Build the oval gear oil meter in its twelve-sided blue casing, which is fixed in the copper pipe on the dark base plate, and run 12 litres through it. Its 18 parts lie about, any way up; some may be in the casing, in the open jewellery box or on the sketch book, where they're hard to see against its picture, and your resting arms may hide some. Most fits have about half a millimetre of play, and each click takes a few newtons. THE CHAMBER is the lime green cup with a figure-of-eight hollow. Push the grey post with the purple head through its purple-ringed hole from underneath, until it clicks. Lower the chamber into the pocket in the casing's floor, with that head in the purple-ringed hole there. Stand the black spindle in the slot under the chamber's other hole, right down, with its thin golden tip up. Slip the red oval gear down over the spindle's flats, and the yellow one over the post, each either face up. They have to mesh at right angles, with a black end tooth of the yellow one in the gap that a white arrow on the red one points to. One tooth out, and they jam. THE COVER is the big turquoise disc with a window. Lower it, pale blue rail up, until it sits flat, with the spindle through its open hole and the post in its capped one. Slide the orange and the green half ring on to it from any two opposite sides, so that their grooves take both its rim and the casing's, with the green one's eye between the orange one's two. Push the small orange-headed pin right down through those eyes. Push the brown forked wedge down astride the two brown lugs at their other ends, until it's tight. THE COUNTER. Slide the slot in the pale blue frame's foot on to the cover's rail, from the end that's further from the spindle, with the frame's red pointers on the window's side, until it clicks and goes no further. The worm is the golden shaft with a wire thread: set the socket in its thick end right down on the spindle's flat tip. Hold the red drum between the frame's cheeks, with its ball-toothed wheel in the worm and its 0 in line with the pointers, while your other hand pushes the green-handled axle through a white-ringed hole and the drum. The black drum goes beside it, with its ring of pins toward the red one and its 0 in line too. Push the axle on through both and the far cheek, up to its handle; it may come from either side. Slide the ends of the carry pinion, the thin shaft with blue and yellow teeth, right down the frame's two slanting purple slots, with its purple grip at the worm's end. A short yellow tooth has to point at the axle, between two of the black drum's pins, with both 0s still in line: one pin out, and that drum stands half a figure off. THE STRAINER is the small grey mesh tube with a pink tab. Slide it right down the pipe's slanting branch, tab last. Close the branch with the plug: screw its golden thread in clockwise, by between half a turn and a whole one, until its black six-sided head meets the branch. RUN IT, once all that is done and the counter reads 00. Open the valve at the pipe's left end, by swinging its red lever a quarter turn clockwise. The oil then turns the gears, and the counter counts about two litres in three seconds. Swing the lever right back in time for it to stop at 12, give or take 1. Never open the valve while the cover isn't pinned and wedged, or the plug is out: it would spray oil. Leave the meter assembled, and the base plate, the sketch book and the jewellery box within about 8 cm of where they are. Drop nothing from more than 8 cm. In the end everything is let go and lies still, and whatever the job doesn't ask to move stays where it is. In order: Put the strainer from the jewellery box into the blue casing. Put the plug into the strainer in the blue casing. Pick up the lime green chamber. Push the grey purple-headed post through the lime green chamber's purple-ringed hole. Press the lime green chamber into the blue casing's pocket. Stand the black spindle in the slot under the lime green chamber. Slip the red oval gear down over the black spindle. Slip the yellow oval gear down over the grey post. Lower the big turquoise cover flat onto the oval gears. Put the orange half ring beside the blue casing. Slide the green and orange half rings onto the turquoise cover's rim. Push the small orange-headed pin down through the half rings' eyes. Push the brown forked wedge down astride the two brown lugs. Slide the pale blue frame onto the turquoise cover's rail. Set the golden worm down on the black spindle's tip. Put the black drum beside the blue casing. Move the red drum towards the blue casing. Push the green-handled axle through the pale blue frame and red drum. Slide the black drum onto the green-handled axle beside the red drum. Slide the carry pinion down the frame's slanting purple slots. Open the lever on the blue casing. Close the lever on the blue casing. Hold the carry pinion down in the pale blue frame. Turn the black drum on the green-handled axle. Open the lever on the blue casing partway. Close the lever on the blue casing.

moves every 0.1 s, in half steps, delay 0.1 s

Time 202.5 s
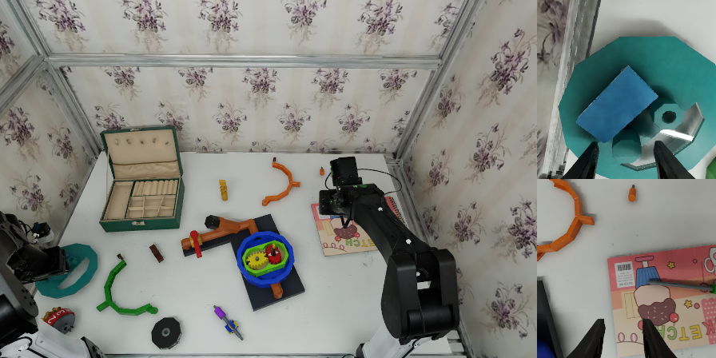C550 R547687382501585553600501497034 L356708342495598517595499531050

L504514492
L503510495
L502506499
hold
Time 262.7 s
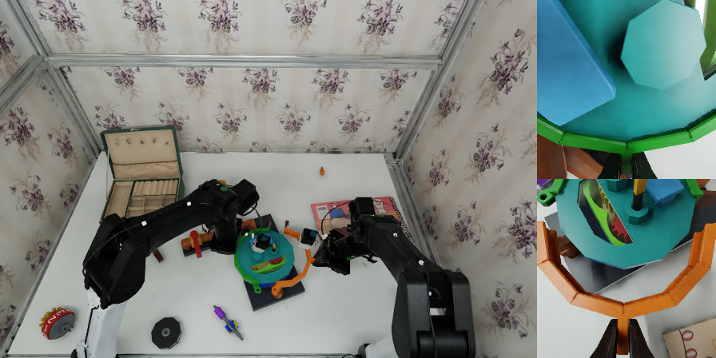C550 R532700344444582510518500598009 L473703355500600500482500402009

L502500499
hold
L500500500
hold
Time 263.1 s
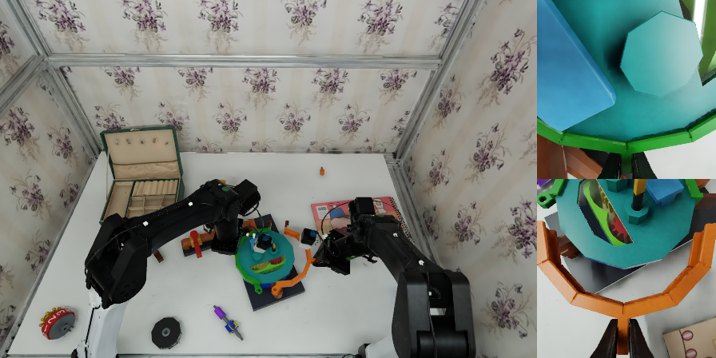C550 R532700344444582510518500598009 L474703355499600500482500402009

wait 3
L502500499
L504500499
L510498497502502499500
L518498496501502494500
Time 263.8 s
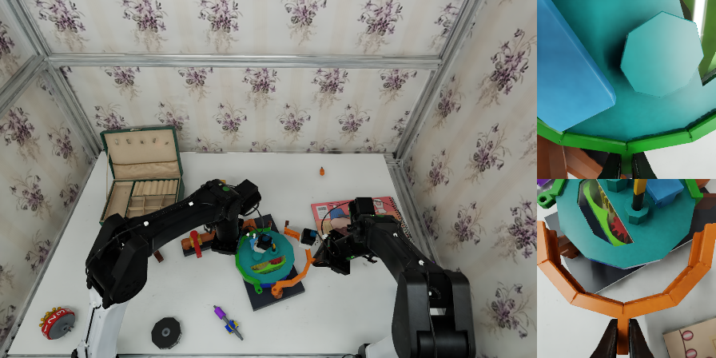C550 R532700344444582510518500598009 L474703355499600500482499402009

L522498496501502492500
L522498496501502492500
L522498496499502493500
L522498496499502493500
L522498496501502492500
L522498496501502492500
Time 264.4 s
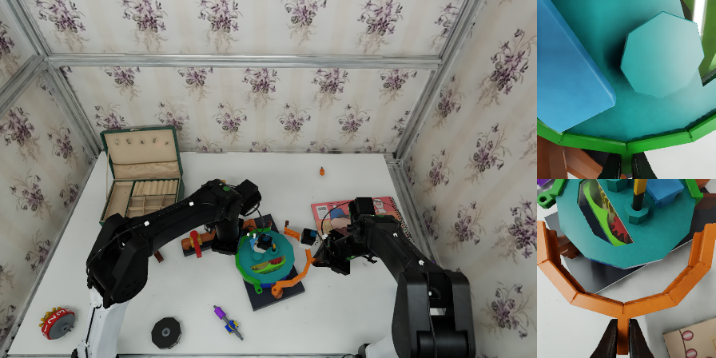C550 R532700344444582510518500598009 L474703355498600500482499402009

L522498496501502492500
L522498496501502492500
L519498495501502492500
L519498495499502493500
R494506502 L519498495499502493500
R490510503 L521498494499502493500
R485514504 L519498495499502493500
R483514508 L519498495499502493500
R487512510 L519498495499502493500
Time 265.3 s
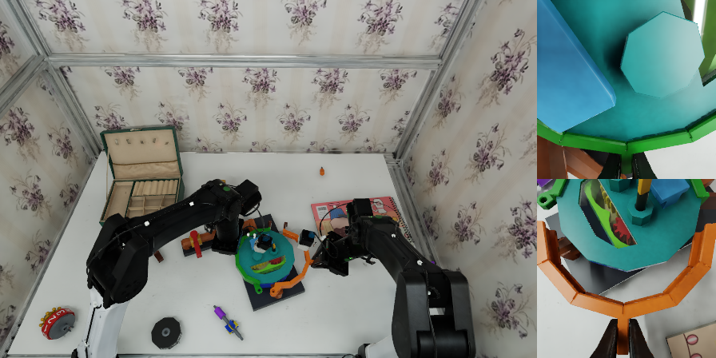C550 R530701343444582510518501598009 L474703355498600500482499402009

R489512511 L519498495499502493500
R487516510 L519498495499502493500
R489516509 L519498495499502493500
R493514508 L519498495499502493500
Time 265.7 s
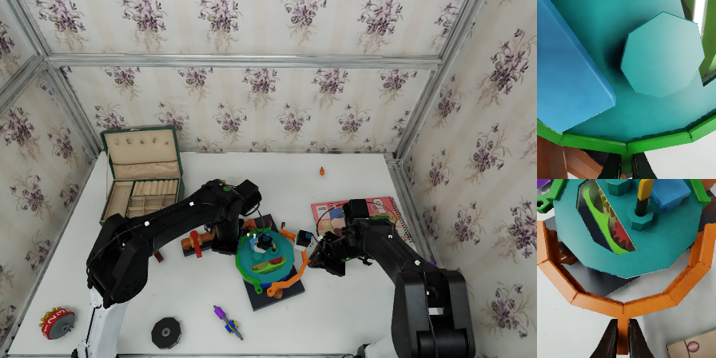C550 R529701344444582511518500598009 L474703355498600500482499402009

R495512507 L519498495499502493500
R498512507 L519498495499502493500
R497512505 L518498494499502493500
R498512504 L518498494499502493500
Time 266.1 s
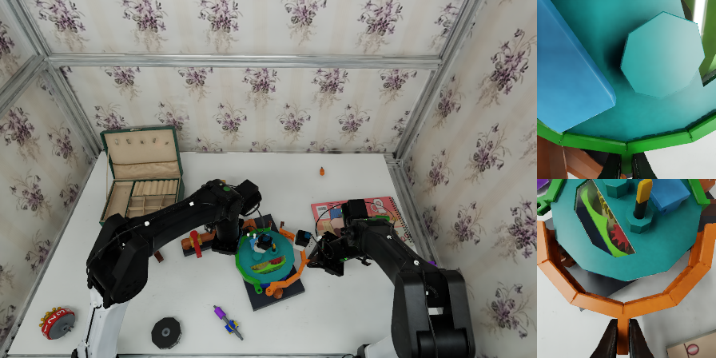C550 R528702344444582511518500598009 L474703355498600500482499402009

R498510504 L518498494499502493500
R500506503 L518498494499502493500
L518498494499502493500
L518498494499502493500
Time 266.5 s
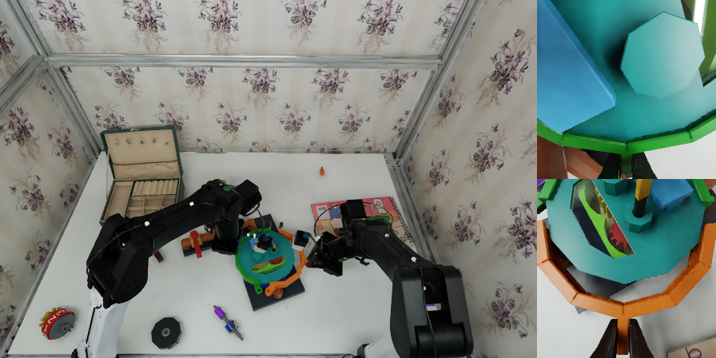C550 R528703345444582510518500598009 L474703355498600500482499402009

L518498494499502493500
L518498494499502493500
L518498494499502493500
R502502499 L518498494499502493500
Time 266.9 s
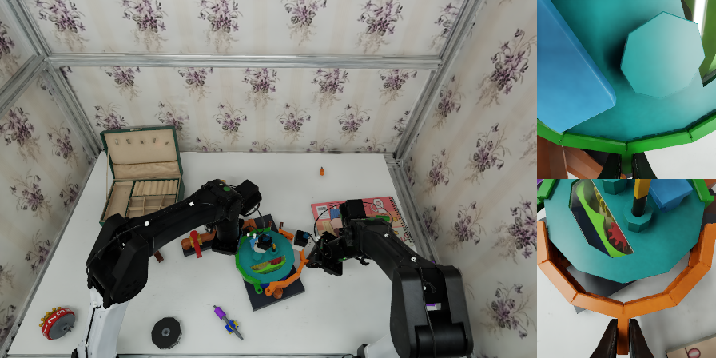C550 R528703345444582510518500598009 L474703355498600500482499402009

L518498494499502493500
L518498494499502493500
L518498494499502493500
L518498494499502493500
L518498494499502493500
L518498494499502493500
L518498494499502493500
L518498494499502493500
L518498494499502493500
L518498494499502493500
R497500500 L518498494499502493500
R494498499 L518498494499502493500
R493498501 L518498494499502493500
R491498502 L518498494499502493500
R491498502 L518498494499502493500
R491498502 L518498494499502493500
R491498502 L518498494499502493500
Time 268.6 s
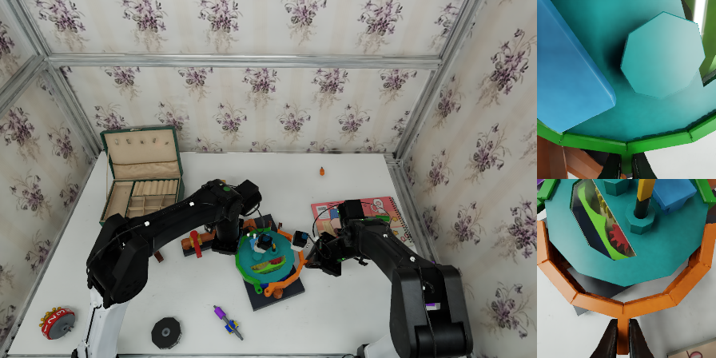C550 R527703345444582510518500598009 L474703355498600500482500402009

R491498502 L518498494499502493500
R491498502 L518498494499502493500
R490498503 L518498494499502493500
R492500503 L518498494499502493500
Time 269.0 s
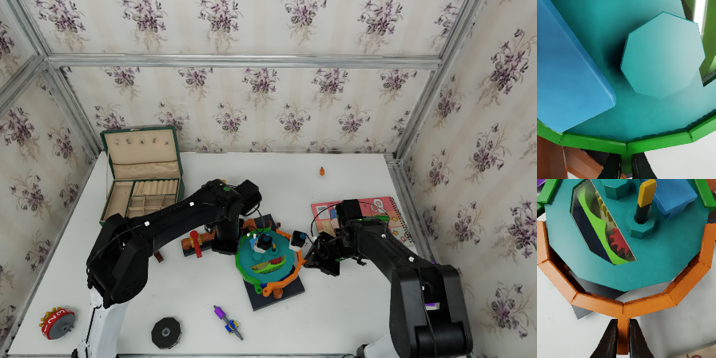C550 R526703345444582510517500598009 L474703355498600500482500402009

R495500504 L518498494499502493500
L518498494499502493500
L518498494499502493500
L518498494499502493500
L518498494499502493500
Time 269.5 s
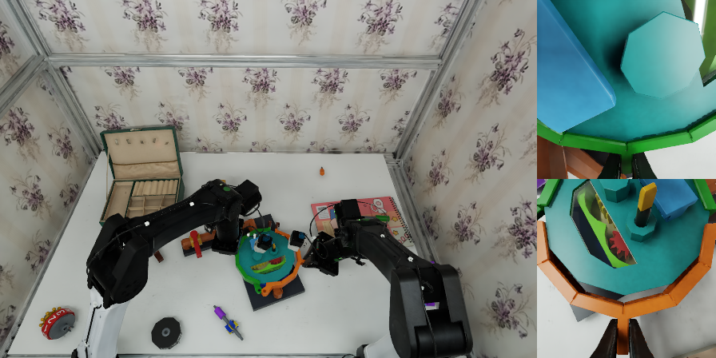C550 R525703345444582510518500598009 L474703355498600500482500402009

L518498494499502493500
L518498494499502493500
R496500501500500500508 L518498494499502493500
R491500502 L518498494499502493500
R491500502 L518498494499502493500
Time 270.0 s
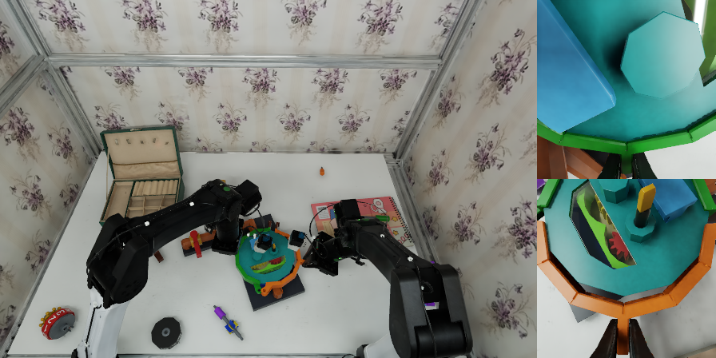C550 R525703345444582510518500598009 L474703355498600500482500402009

R492498503 L518498494499502493500
R495498504 L518498494499502493500
R495498504 L518498494499502493500
R495498504 L518498494499502493500
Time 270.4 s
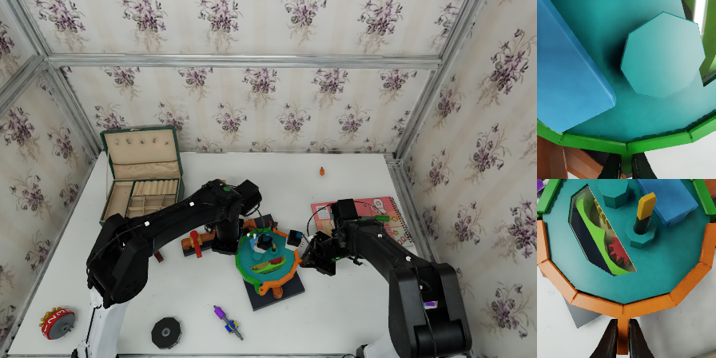C550 R523704345444582510518500598009 L474703355498600500482500402009

R494498502 L518498494499502493500
R492498503 L518498494499502493500
R490498503 L518498494499502493500
R491498502 L518498494499502493500
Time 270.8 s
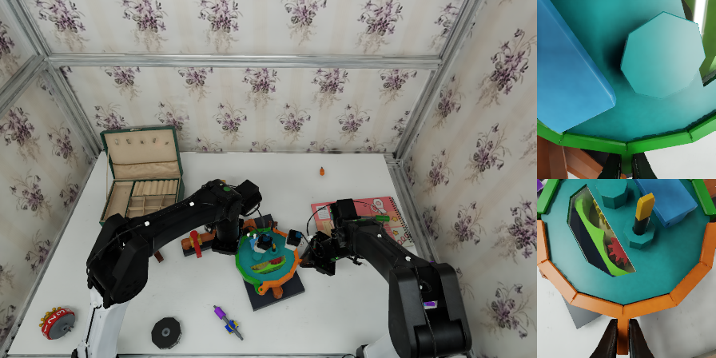C550 R523704345444582510519500598009 L474703355498600500482500402009

R490498500 L518498494499502493500
R490498500 L518498494499502493500
R490498500 L518498494499502493500
R490498500 L518498494499502493500
R490498500 L518498494499502493500
R490498500 L518498494499502493500
R490498500 L518498494499502493500
R490498500 L518498494499502493500
R490498500 L518498494499502493500
R496500501 L518498494499502493500
R501502502 L518498494499502493500
R498504501 L518498494499502493500
R497504500 L518498494499502493500
R497504500 L518498494499502493500
R496502498 L518498494498502491500
R496500498 L518498494498502491500
R494498499 L518498494499502493500
R494494499 L518498494499502493500
R494492499 L518498494498502491500
R494492499 L518498494498502491500
R493490501 L518498494498502491500
R494492502 L518498494499502493500
R492492503 L518498494499502493500
R492494503 L518498494498502491500
R492498503 L518498494498502491500
R492500503 L518498494498502491500
R492502503 L518498494498502491500
R493500501 L518498494499502493500
R493500501 L518498494498502491500
R493500501 L518498494498502491500
R493500501 L518498494498502491500
R493500501 L518498494498502491500
R493500501 L518498494498502491500
R493500501 L518498494499502493500
R493500501 L518498494499502493500
R493500501 L518498494498502491500
R493500501 L518498494498502491500
R497500500500498500490 L518498494498502491500
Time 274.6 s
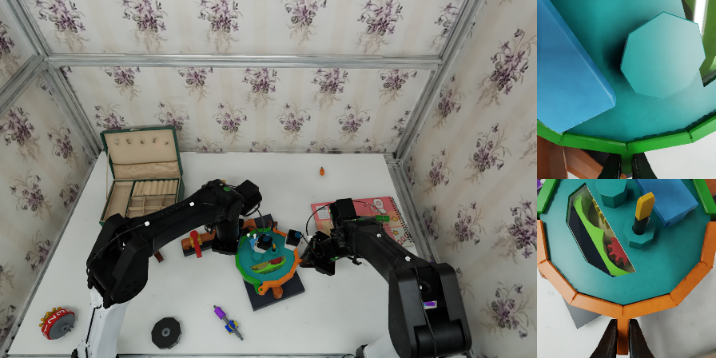C550 R523704345445583510519501598009 L474703355498600500482500402009

R504500499 L518498494498502491500
R510498500500500497492 L518498494498502491500
R514498499 L518498494499502493500
R514498502 L518498494499502493500
R514498502 L518498494498502491500
R510498500 L518498494498502491500
R510498500 L518498494498502491500
R510498500 L518498494498502491500
R510498500 L518498494498502491500
R510498500 L518498494498502491500
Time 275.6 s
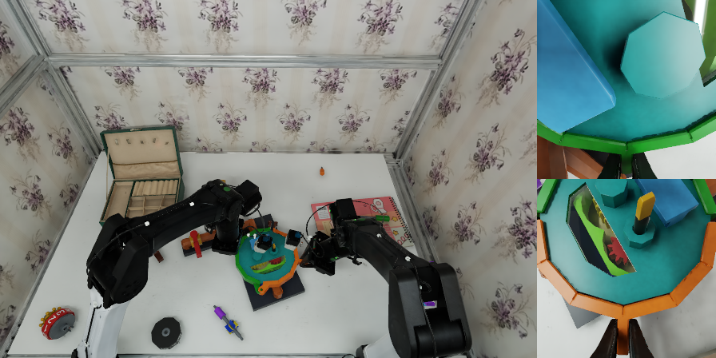C550 R523704345445583510519500598009 L474703355498600500482500402009

R508498501 L518498494498502491500
R507498499 L518498494498502491500
L518498494498502491500
L518498494498502491500
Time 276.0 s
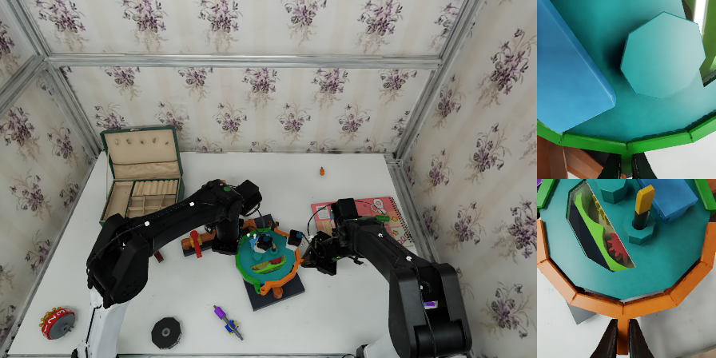C550 R524704345446583510518500598009 L474703355498600500482500402009

L518498494498502491500
L518498494498502491500
R497498500502500499508 L518498494498502491500
R494500499 L518498494498502491500
R492500499500498500500 L518498494498502491500
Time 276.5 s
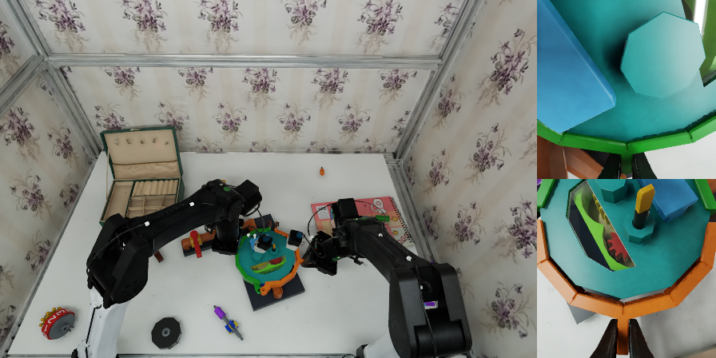C550 R524704345446583510518500598009 L474703355498600500482500402009

R493498501 L518498494498502491500
R491498502500500497500 L518498494498502491500
R491498502 L518498494498502491500
R491500502 L518498494498502491500
R491502502 L518498494498502491500
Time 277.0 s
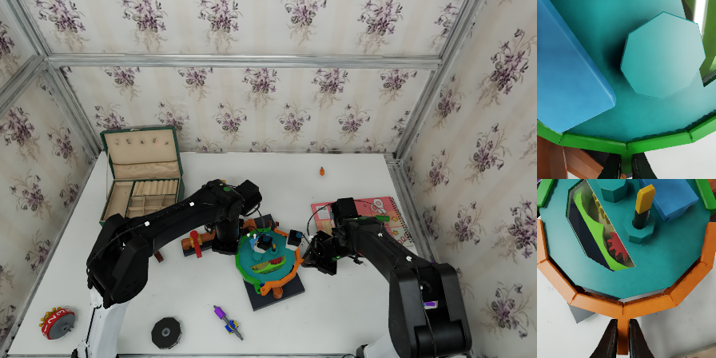C550 R525703345446584510518500598009 L474703355498600500482500402009

R491500502 L518498494498502491500
R490500500 L518498494498502491500
R490498500 L518498494498502491500
R491498502 L518498494498502491500
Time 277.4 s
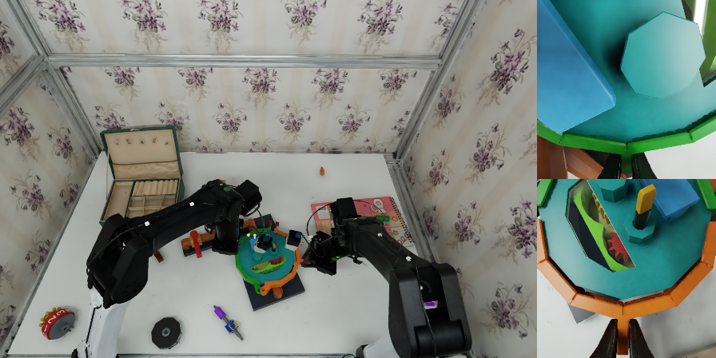C550 R524703345447584510518500598009 L474703355498600500482500402009

R494496502 L518498494498502491500
R494496502 L518498494498502491500
R492496503 L518498494498502491500
R494496505 L518498494498502491500
R494496505 L518498494498502491500
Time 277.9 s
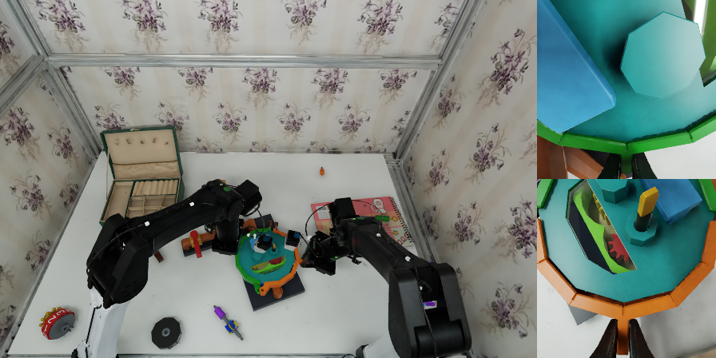C550 R524704345447585510518500598009 L474703355498600500482500402009

R494498505 L518498494498502491500
R495500504 L518498494498502491500
R495500504 L518498494498502491500
R497500502 L518498494498502491500
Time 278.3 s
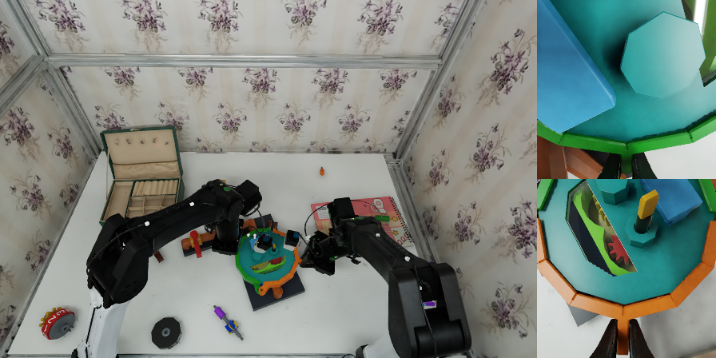C550 R523704345448585510518500598009 L474703355498600500482500402009

R496502501 L518498494498502491500
R496500501 L518498494498502491500
R496500501 L518498494498502491500
L518498494498502491500
L518498494498502491500
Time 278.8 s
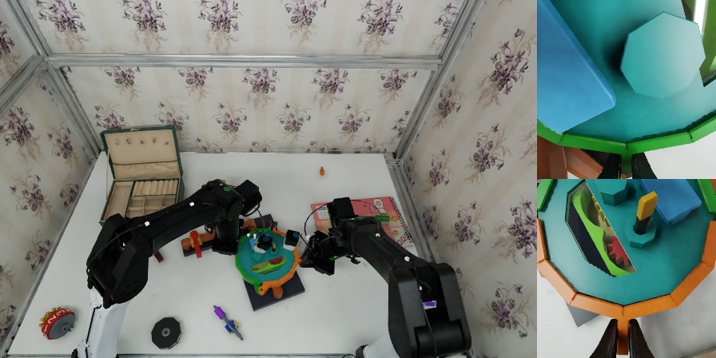C550 R523703345448585510518500598009 L474703355498600500482500402009

R496498498 L518498494498502491500
R497498500 L518498494498502491500
R497498500 L518498494498502491500
R497498500 L518498494499502493500
R497498500 L518498494498502491500
R496498501 L518498494498502491500
R496498501 L518498494498502491500
R496500501 L518498494498502491500
L518498494498502491500
L518498494498502491500
L518498494498502491500
R497502502 L518498494498502491500
R496500501 L518498494498502491500
L518498494498502491500
L518498494498502491500
L518498494498502491500
L518498494498502491500
L518498494498502491500
L518498494498502491500
L518498494498502491500
L518498494498502491500
L518498494498502491500
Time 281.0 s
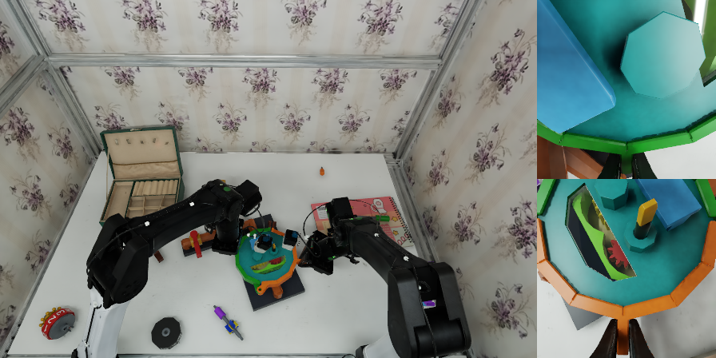C550 R522703345447584510518500598009 L474703355498600500482500402009

L518498494498502491500
R497498500 L518498494498502491500
R494500499 L518498494498502491500
R493500501 L518498494498502491500
R490496500500498503500 L518498494498502491500
R487494500501496504500 L518498494498502491500
R486492501502496506500 L518498494499502493500
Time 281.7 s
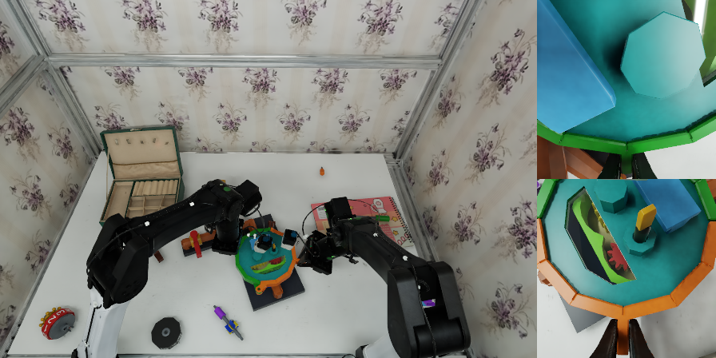C550 R522703345447584510519500598009 L474703354498600500482500402009

R486492501502496506500 L518498494499502493500
R487492500502496506500 L518498494499502493500
R487492500502496506500 L518498494498502491500
R487492500502496506500 L518498494499502493500
R486492501502496506500 L518498494499502493500
R486492501502496506500 L518498494499502493500
R487492500502496506500 L518498494498502491500
R487494500502496506500 L518498494498502491500
R496496501501500502490 L506500498500502497490
R507500502500502500491 L496500501500500503492
R505500503500502500514 L496500501500500503514
R504500502500502500513 L496500501501500502513
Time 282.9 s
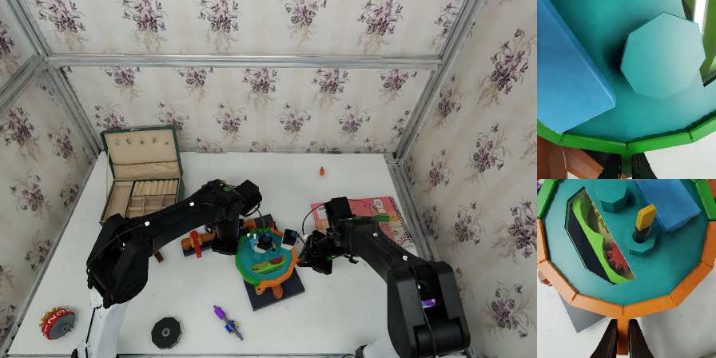C550 R522703346447584510519501598009 L474703354498600500482500402009

R504500502500502500510 L497500502501500502511
R510500500 L492500506
R512502499 L492500506
R512502499 L492500506
